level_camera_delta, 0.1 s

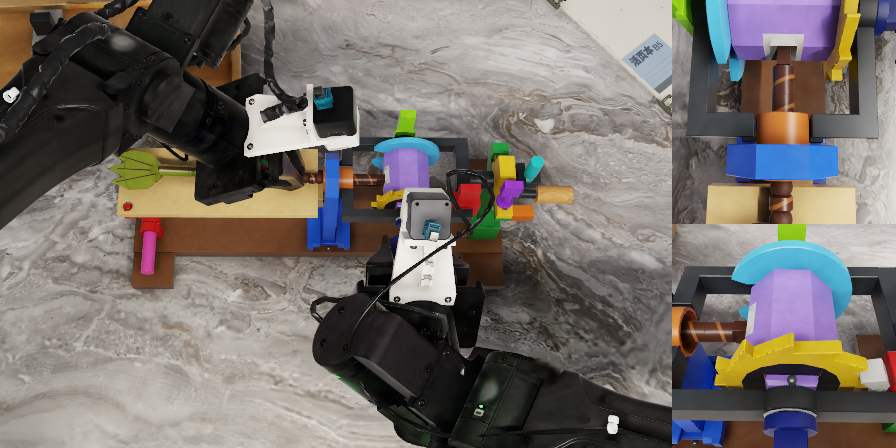R 82 725 259, -2 51 86, 100 2 1, 35. L -22 710 325, 58 82 0, 0 0 -100, 9. Camera 834, 2 93 36, 100 -3 0

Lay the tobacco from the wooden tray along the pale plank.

R500500500500500500465 L516492497501504492491
